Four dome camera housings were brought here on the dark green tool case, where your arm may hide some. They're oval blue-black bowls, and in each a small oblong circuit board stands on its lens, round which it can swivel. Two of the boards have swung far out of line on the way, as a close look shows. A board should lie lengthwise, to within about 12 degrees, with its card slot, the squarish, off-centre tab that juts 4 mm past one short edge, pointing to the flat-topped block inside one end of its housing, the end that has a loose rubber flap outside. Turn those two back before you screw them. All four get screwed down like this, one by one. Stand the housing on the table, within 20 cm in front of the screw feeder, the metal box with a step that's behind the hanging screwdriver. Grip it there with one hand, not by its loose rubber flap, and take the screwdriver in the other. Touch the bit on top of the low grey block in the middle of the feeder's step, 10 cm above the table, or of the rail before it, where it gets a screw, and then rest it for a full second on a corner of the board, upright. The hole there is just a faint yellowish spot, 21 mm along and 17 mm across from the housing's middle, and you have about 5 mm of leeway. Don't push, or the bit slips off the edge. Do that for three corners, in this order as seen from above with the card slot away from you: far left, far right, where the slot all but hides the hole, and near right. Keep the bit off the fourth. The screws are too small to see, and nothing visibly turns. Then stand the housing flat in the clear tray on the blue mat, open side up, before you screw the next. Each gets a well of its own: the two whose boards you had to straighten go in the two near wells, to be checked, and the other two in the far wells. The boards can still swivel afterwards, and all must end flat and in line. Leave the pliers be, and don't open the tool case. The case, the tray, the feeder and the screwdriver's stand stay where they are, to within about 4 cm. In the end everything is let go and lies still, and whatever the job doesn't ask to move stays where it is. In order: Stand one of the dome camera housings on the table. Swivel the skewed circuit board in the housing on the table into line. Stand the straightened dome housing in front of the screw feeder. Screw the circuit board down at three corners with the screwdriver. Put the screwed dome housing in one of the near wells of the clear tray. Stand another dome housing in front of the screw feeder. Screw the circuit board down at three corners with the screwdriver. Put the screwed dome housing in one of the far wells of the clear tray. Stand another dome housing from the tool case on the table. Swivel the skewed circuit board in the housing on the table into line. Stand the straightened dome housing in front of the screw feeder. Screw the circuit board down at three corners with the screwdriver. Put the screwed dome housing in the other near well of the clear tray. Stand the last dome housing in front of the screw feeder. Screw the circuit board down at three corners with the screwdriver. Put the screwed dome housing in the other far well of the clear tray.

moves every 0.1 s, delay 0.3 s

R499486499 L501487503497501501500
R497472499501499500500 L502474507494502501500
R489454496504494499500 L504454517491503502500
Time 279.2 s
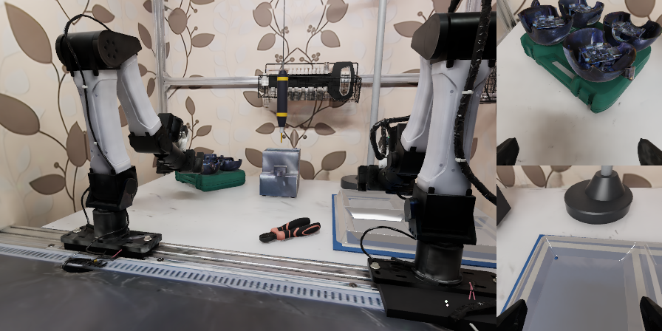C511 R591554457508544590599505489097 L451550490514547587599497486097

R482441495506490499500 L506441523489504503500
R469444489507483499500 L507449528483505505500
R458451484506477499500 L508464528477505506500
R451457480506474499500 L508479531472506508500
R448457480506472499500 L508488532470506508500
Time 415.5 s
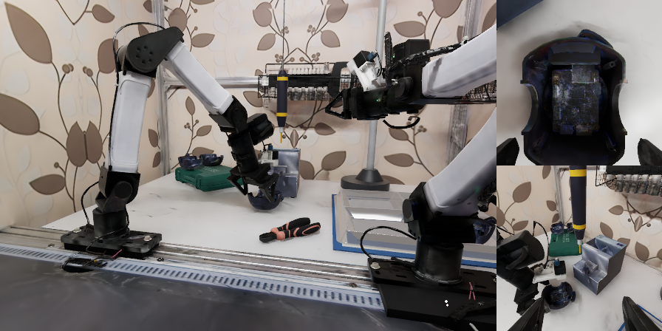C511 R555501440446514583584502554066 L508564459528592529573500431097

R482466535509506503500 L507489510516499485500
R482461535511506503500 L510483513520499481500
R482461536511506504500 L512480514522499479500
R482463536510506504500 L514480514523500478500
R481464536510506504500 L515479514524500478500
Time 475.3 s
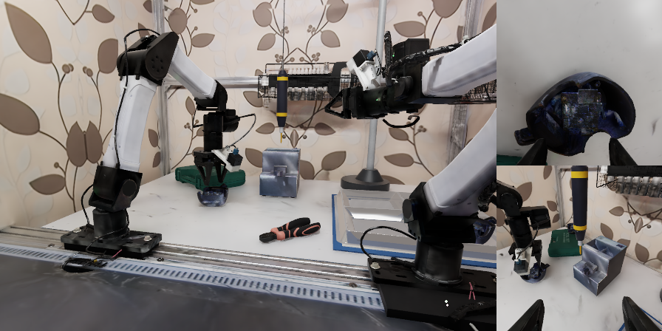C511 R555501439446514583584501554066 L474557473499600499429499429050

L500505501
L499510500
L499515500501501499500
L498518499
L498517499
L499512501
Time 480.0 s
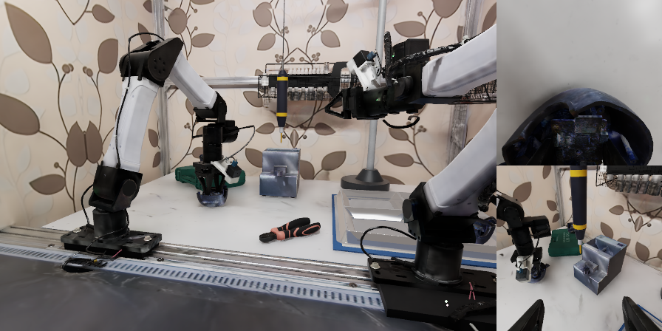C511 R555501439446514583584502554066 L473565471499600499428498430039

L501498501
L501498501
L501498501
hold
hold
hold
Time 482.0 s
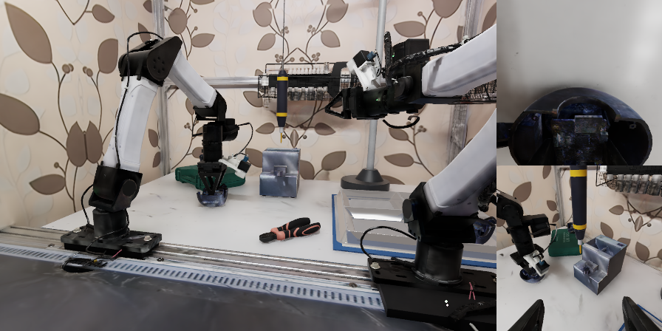C511 R555501439446514583584502554066 L473564472499600500491500400039

L500502500499435500490
L500502500499435500490
L500502500499435500490
L500502500499444500490
L500502500499453500490
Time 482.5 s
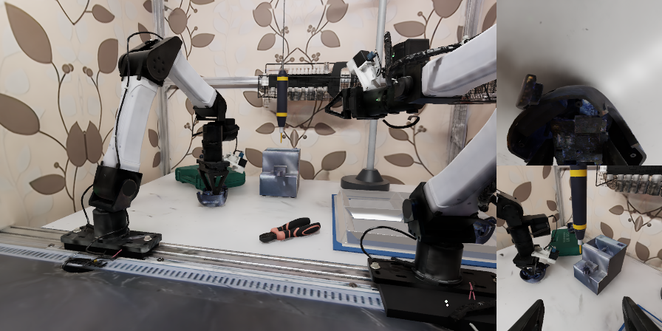C511 R555501439446514583584502554066 L473564472499600499561500421039

L500502500499468500490
L500502500499480500490
L500502500499489501490
L500502500500493501490
L500502500500496501490
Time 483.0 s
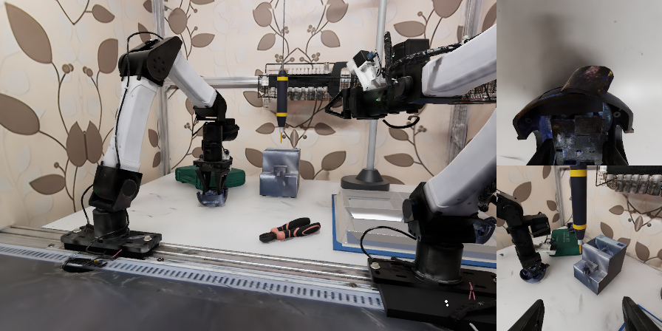C511 R555501439446514583584502554066 L473564471500600499594500466039

hold
L499502500
hold
hold
hold
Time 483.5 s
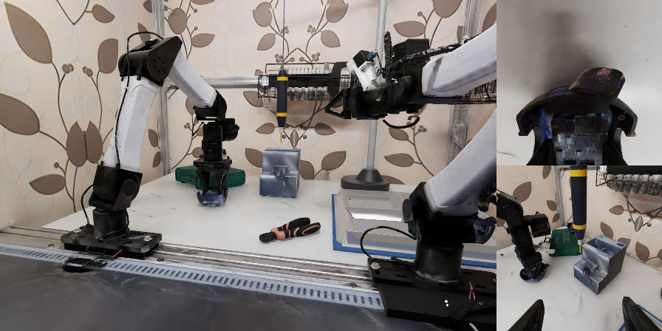C511 R555501439446514583584502554066 L473564471500600499597500474039

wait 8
L499502500
L499503500
L500503500
L500503500
L499503499
L499502500
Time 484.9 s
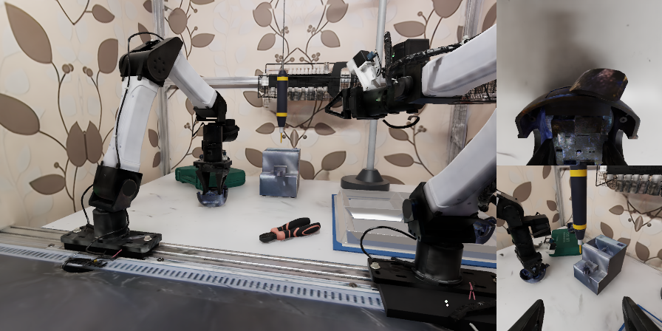C511 R555501439446514583584502554066 L473564471499600499597500474039

L500502499500500500514
L500502499500500500511
L500502500500500500507
L499502500
L499502499
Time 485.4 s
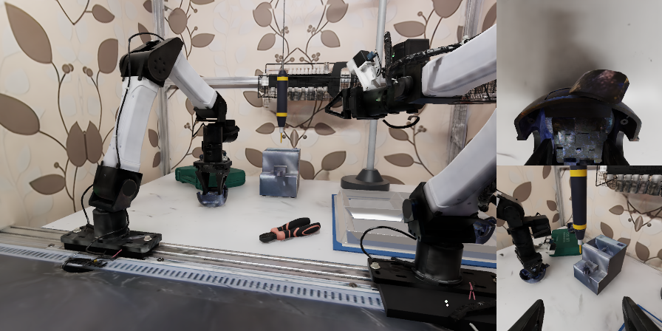C511 R555501439446514583584502554066 L473565471499600498597500474045

L499502499
L499497498
L499492499
L500483499
L500474500
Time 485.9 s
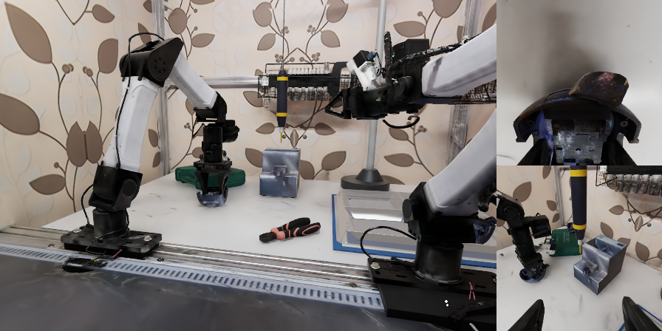C511 R555501439446514583584502554066 L473565471499600499596500474049

L501471501
L500473501
L500477499503499498500
L501478500506499497500
L502478499512499495540
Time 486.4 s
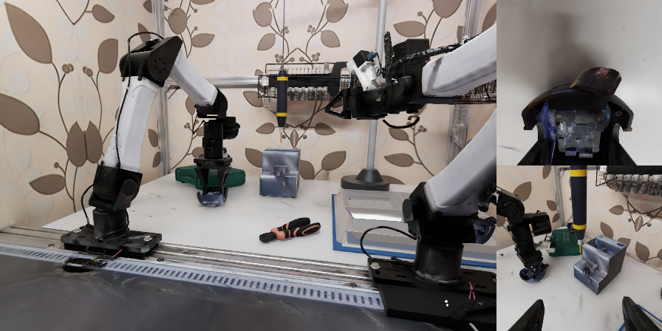C511 R555501439446514583584502554066 L473562472499600498596501474049

L500480496515499494540
L501484493519499493530
L503486495522499492509
L504490496524498492505
L504490499524498492500
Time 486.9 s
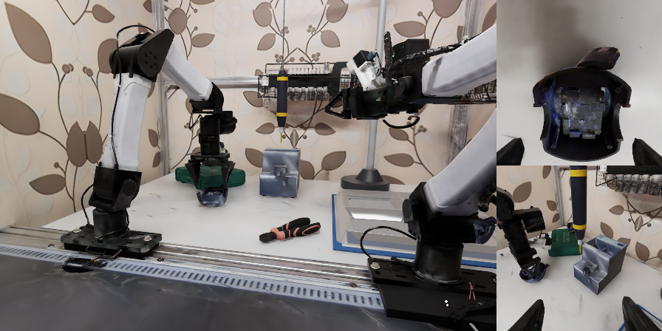C511 R555501439446514583584502554066 L472558469500600504596501473090

L506490505520497492500
L506490508518497493500
L506490508515497493500
L505492504514498494500
L504491504512498495500
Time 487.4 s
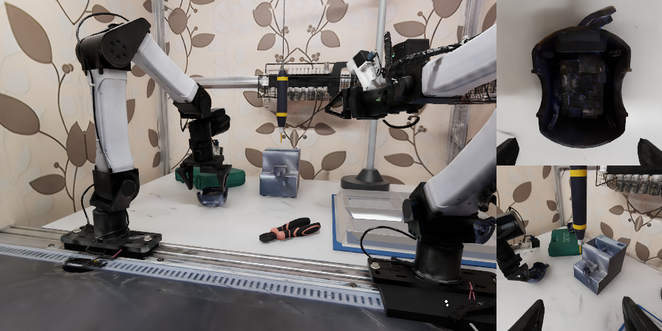C511 R555501439446514583584502554066 L470559462505597524596501473097

L504490504511498495500
L504491504510498496500
L503491503508498496500
L504491504507498496500
L504489506506498496500
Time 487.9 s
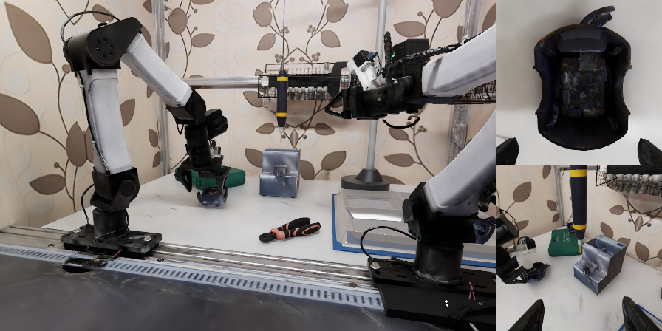C511 R555501439446514583584502554066 L469561461507594533596502473097

L505489506506498496500
L505489506505499496500
L505489505505499496500
L504489505505499496500
L504491504504499497500
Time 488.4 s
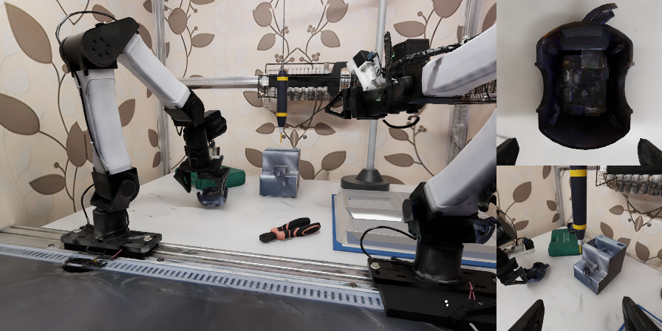C511 R555501439446514583584502554066 L469561460507593535596502474097

L503495503503499498500
hold
hold
hold
hold
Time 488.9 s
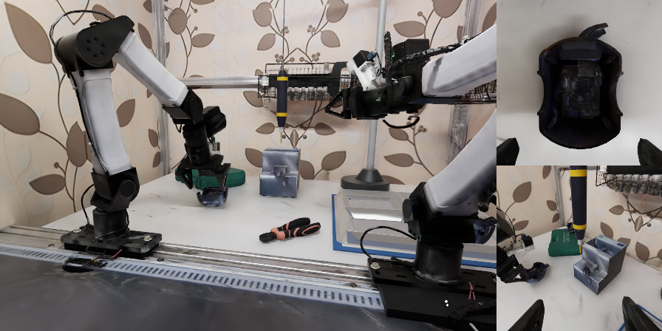C511 R555501439446514583584502554066 L470558462510591539597500475097

hold
L500503500
L501505502499501500500
L501508503
L502509504
L502513504
L502515504
L501517505
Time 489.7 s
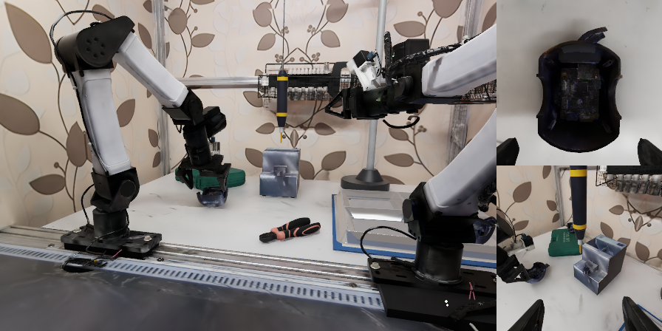C511 R555501439446514583584502554066 L471559462511591540597500475097

L502519506
L501517506
L501515506
L501509505
L501507503
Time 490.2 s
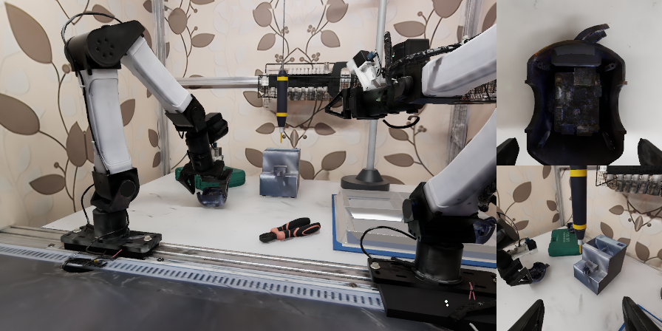C511 R555501439446514583584502554066 L472563464510591540597500475097

L499506501
L499506500
L498507500
L498506500
L499505499498501501466
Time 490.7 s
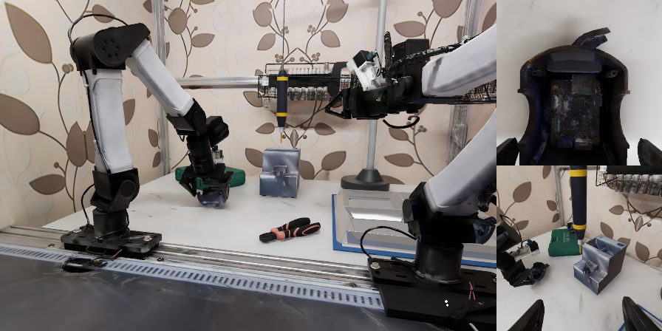C511 R555501439446514583584502554066 L472565465511591541597500475097

L500503499499501500466
L501501499499501500481
L500501499499501500487
L500501499499501500487
L500501499500500500487
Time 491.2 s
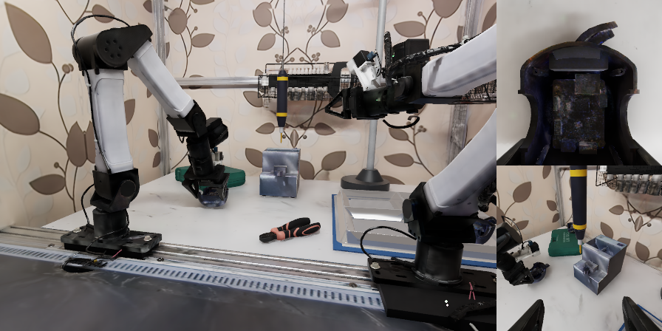C511 R555501439446514583584502554066 L472566465510591540597500474076

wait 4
L500493499
L500484499
L500476499
L500468499
L502470502
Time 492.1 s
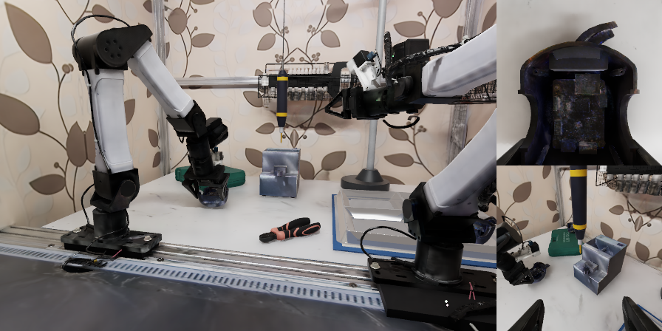C511 R555501439446514583584502554066 L472566465510591540596500474076

L503475505
L502483504
L502486504
L503485506503500498490
L504484506503500498490
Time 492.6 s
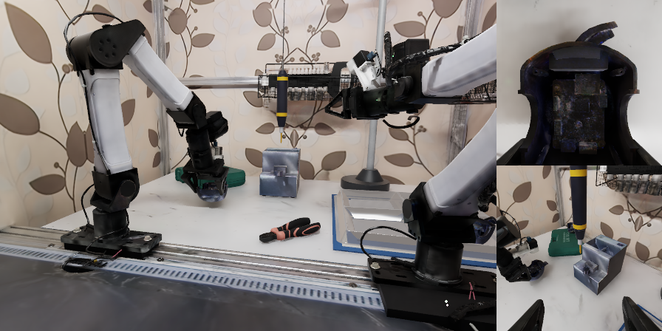C511 R555501439446514583584502554066 L471562464509592537596501473076

L504485506504500498490
L503489505503499498490
L501495503
hold
hold
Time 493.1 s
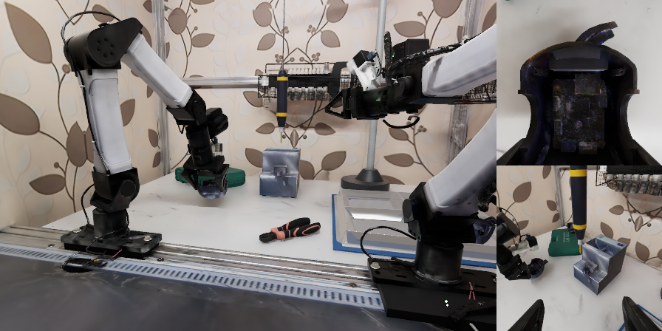C511 R555501439446514583584502554066 L472559464510592538596500473076

hold
hold
L511501499500504501490
L522501497500509501490
L535502496500514501490
L542504494500517501490
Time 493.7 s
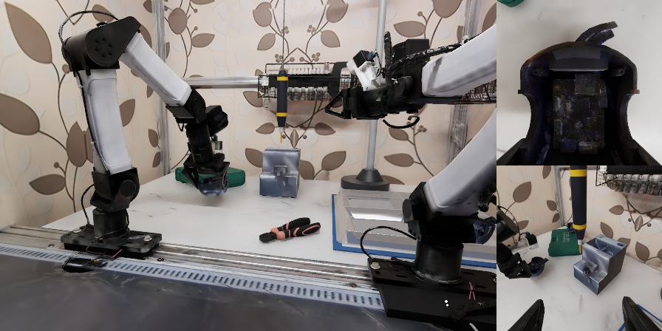C511 R555501439446514583584502554066 L472558465511591539596500474076

L536505495500516501490
L538504495500516500490
L542503496500518500490
L541503496500517499490
L543503495500518499490
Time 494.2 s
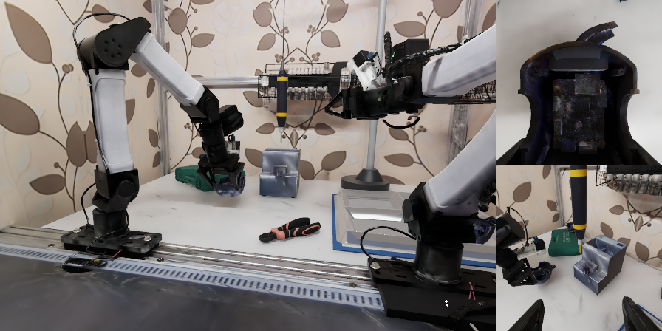C511 R555501439446514583584502554066 L484558463516592537591501459076

L541504494500517499490
L538504495500516499490
L534508495499515499490
L528510496499513500490
L522511497499511500490
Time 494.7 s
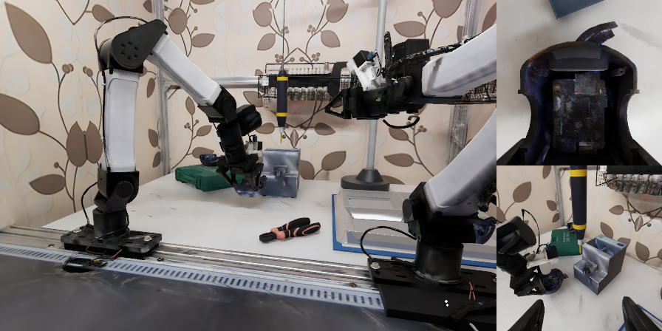C511 R555501439446514583584502554066 L499558462522591534582501442076

L516513497500508499490
L510514497500506499490
L508514498500504499490
L506517497500504499490
L504519495499503500490
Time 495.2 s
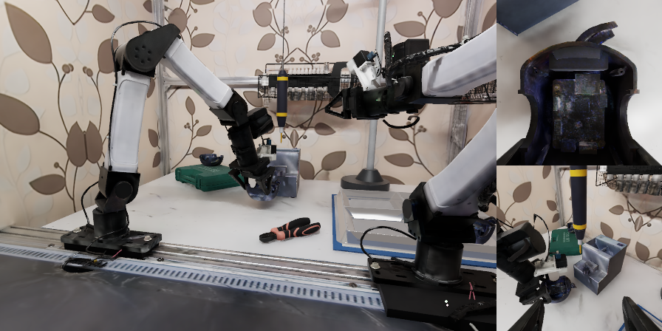C511 R555501439446514583584502554066 L507560462526592530575501434076

L502520495499503500490
L501520494499503500490
L501521494499503501490
L501518494498503501490
L501516495499503501490
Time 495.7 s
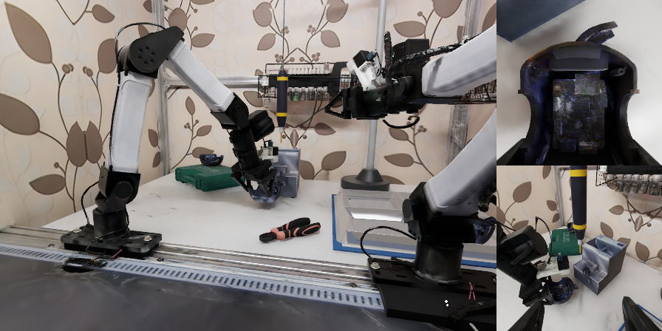C511 R555501439446514583584502554066 L508562462527591531575501433076

L501514495499503500490
L501513495499503500490
L500512494498503501522
L500512494498503501522
L499511494498503501516
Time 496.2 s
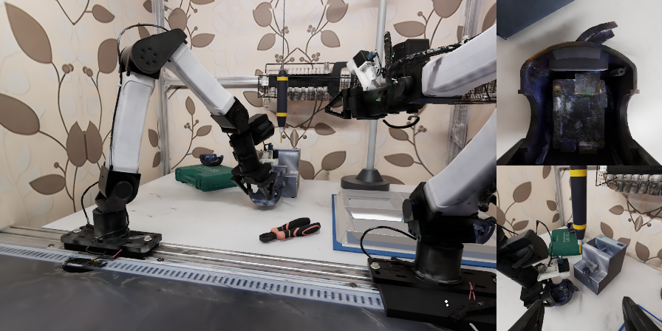C511 R555501439446514583584502554066 L508564462527591531575501433076

L499510495
L499506496
L500502498
hold
hold
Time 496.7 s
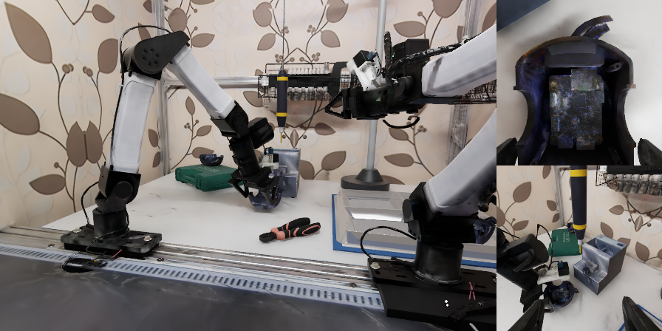C511 R555501439446514583584502554066 L508567461527591530573501432097

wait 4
R496497506501500500500 L501497502502499498500
R492494512502501501500 L503495503505499496500
R486489521503501501500 L504491504508499492500
R482482528504502502500 L507485506512499487500
R481475532506503502500 L509478510517499483500
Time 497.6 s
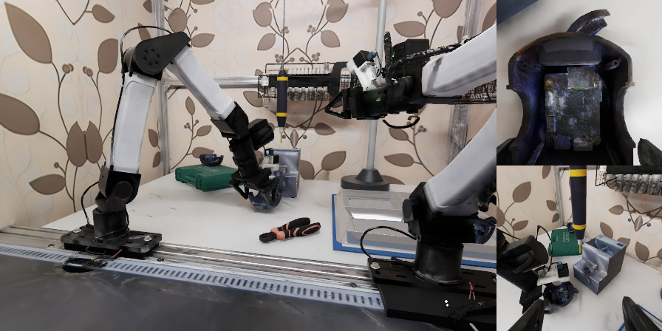C511 R555501440446514583584501554066 L508567461528591529572500431097

R482469533508504503500 L512473513521498479500
R483466532510505503500 L513473515523498478500
R483465533510505504500 L513473516524498477500
R482467533509505504500 L514472517525498477500
R482469533509504504500 L515468518525497476500
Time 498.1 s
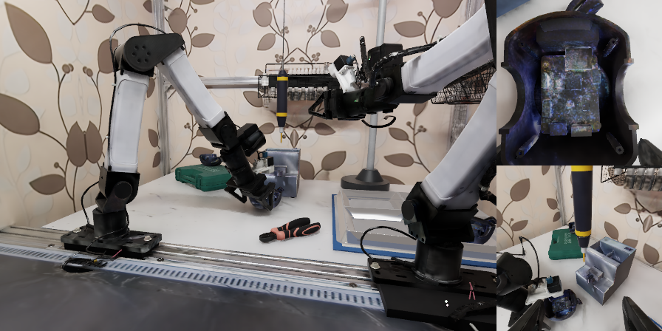C511 R546501450446516582584503555066 L507569459537585538572499431097

R481469533509504504500 L516466518526497475500
R481469532508504504500 L514467517526497475500
R482471529508504504500 L511474515525497476500
R484472526507504504500 L509477514524497477500
R487477524506503504500 L510475514523497478500
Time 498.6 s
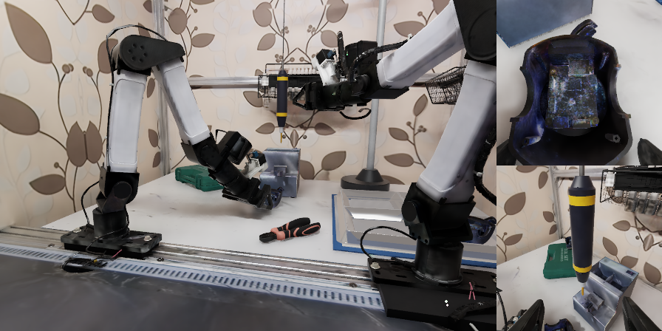C511 R538495463447510584585501553066 L507568459553565555572500431097

R488481523505502503500 L510471513522498478500
R486485526504502503500 L509470512519498481500
R483487528504501503500 L506473510515498485500
R486488521503501502500 L505474508512498488500
R488489519503501502500 L504478507509498491500
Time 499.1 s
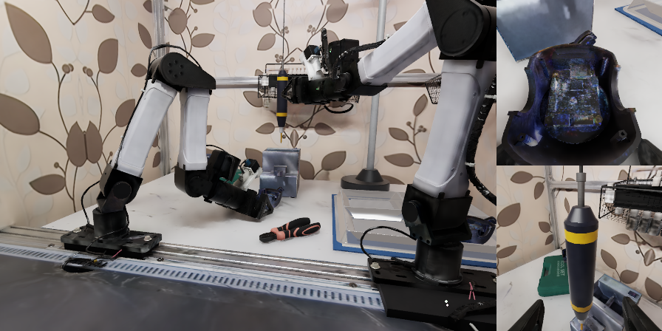C511 R532491473450506586586500551066 L508571461561544566573501431097

R489488517503501502500 L502484505506498494500
R488488518503500502500 L501488504504498495500
R489491515503500502500 L501491504503498497500
R491492512502500502500 L500493503503498497500
R491491510503500502500 L500495503502499498500
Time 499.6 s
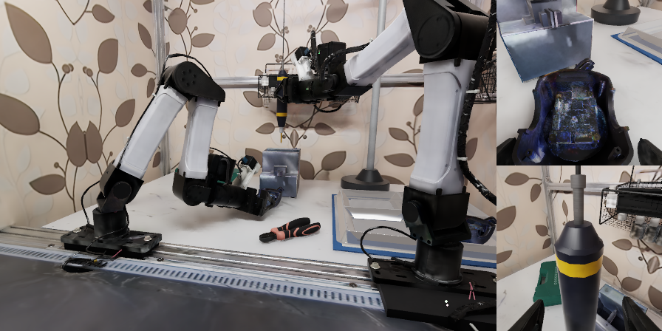C511 R527490481450505586587500550066 L509567462565532569573501432097

R491489510503500502500 L500496502
R492490510503500502500 L500497502
R493491508502501502500
R494492506
R495492503
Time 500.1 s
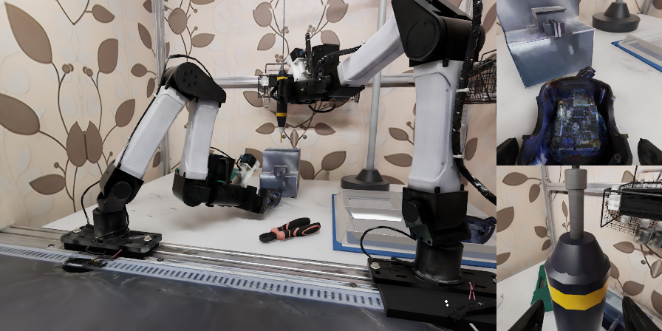C511 R525490486450505586586500550066 L509565463565528571574501432097

R496492503
R496493503
R496493503 L501499500500500500468
R496494502 L501500499500500500468
R498496501 L501499500500500500483
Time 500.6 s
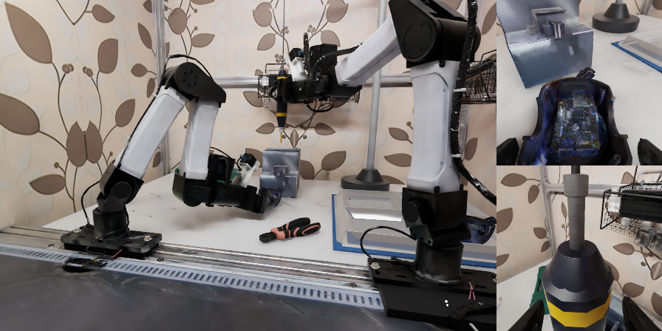C511 R524490487450504587587500550066 L509565463565528571574501432097

R499498501 L500500500500500500489
R500498500 L500500501500500500489
L501500500500500500489
hold
hold
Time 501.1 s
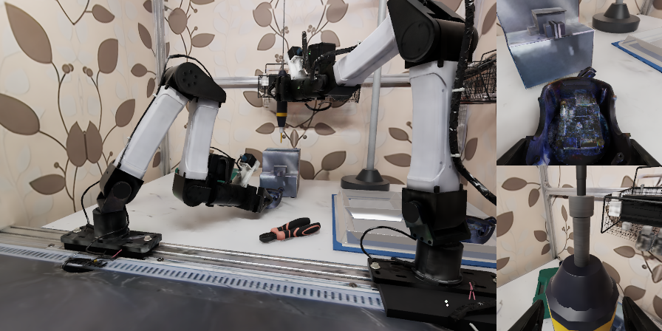C511 R523488487451503587587501549066 L509565463565528571574501433076

hold
L500502501
L500503500
L500504500
L501503500
L500503501
L500503500
L500503500
L500503500
L499503500
L499503500
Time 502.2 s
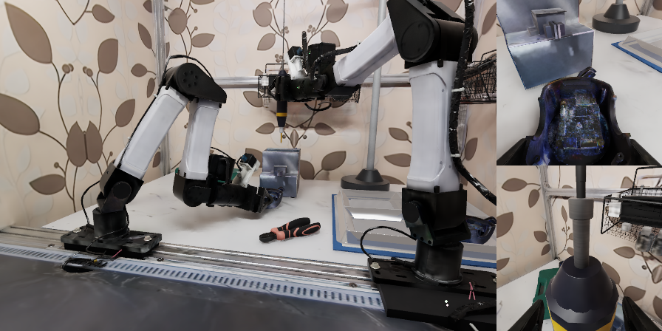C511 R523488487451503587587501549066 L510565463565528571574501433076

L499503499
L499503499
L499503499
L499503500
L499503500
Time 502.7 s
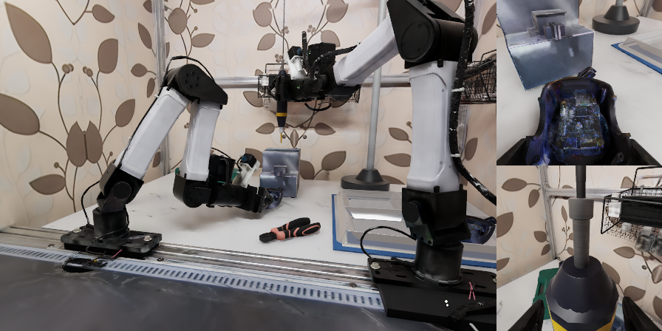C511 R523488487451503587587501549066 L510565463565527571574501433076

L499503500
L499503499
L499503499
L499503499
L499503500
L499503500
L499503499
L499503499
L499503499
L499502500
L499503499
L499503499
L499502499
R500500500500500500460 L499502499
R500500500500499500460 L499502499
R500500500500500500471 L499502499
R500500500500500500487 L499502500
R501500501500500500488 L499502500
R501500500500500500488 L499502500
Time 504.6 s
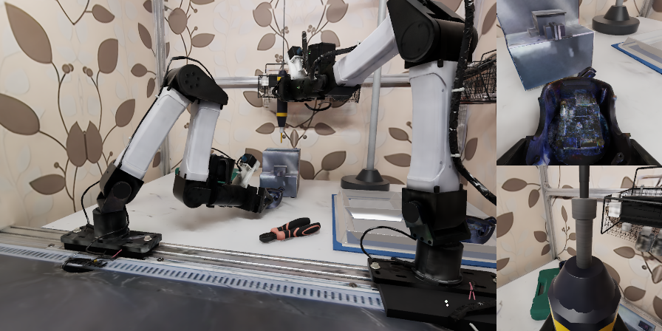C511 R523488487451503587587501549031 L510565463565527571574501433076

L500502499
L500502499
L499502499
L499502500
L499502500
L499502500
R501510510 L500502499
R501520520 L500502499
R500531529 L500502499
R501540534 L499502500
R502542533 L499502500
R502542528 L499502500
R501542524 L499502499
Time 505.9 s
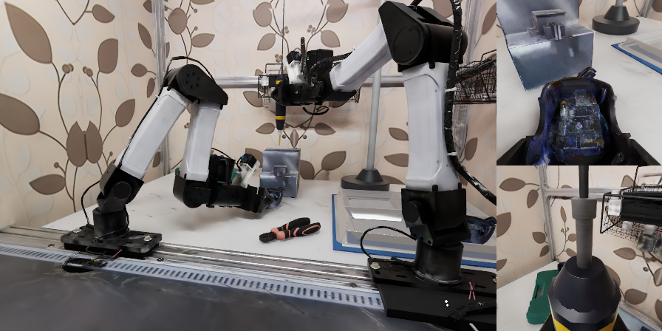C511 R522492492451501587587501549031 L510565463565527571574501433076

R500541515 L500502499
R500540509 L500502499
R501539504497499499490
R502541502495499498490
R502542502493499498490
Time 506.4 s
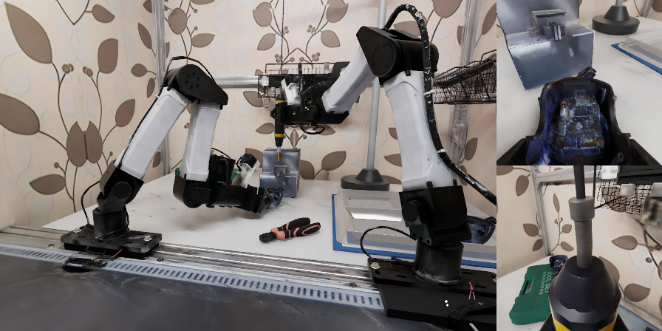C511 R523505501451501587587501549031 L510565463565527571574501433076

R502543501492500497490
R502542501491500497490
R502542501490500497490
R502535502491500497490
R502527502492500497490
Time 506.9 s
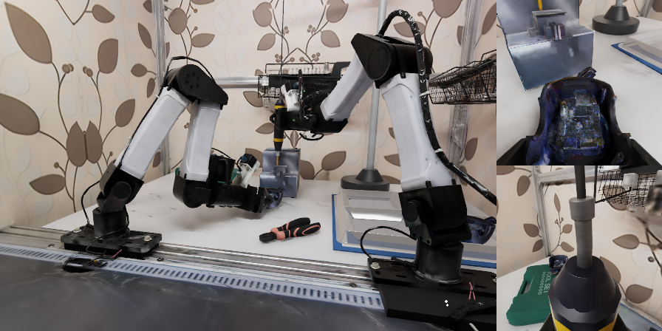C511 R523508501450498587587500550031 L510565463565527571574501433076

R502513501493500497490
R502499501494500498490
R496493491495500498490
R491486480496500499490
R488492469
R481505461
R481517464
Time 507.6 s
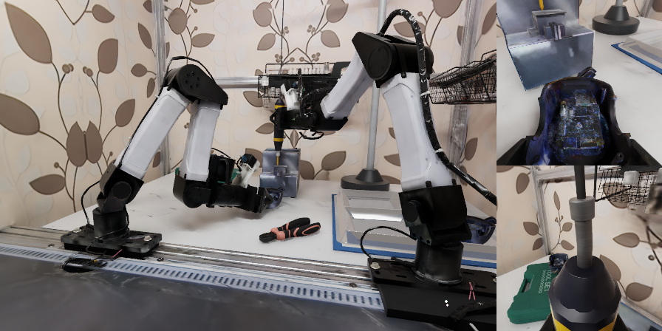C511 R522507501450501587587501550031 L510565463565527571574501433076

R485530470499501499490
R489534475
R493534477
R494524483
R495521488501502500490
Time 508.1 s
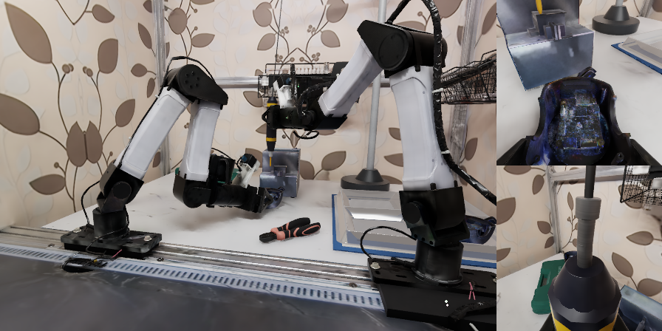C511 R515508488448501586586501552031 L510565463565527571574501433076

R497521491
R497525491
R496529493
R496530494497500498490
R496529495497500498490
